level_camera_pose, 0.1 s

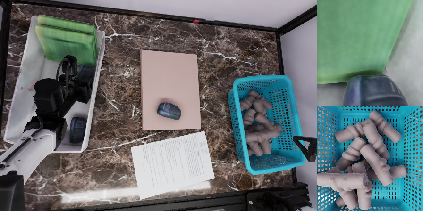R 573 462 -17, -6 91 41, 99 0 13, 96. L -111 670 189, 36 52 78, 93 -24 -27, 46. Camera 702, 22 97 14, 98 -22 0
R643615246494591541599500513096 L472667297536552578593476473046

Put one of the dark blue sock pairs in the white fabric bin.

L472667297536552578593476473064
